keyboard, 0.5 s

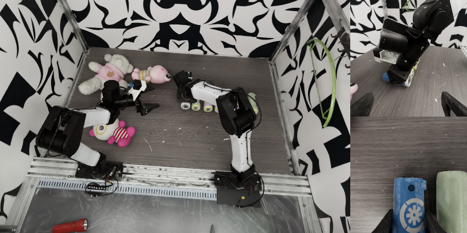R 75 887 589, 2 90 44, 100 1 -6, 36. L -76 745 496, 96 12 25, 26 -1 -97, 87. Camera 918, 2 88 47, 100 -2 0

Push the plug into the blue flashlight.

R> f1 s1 x18
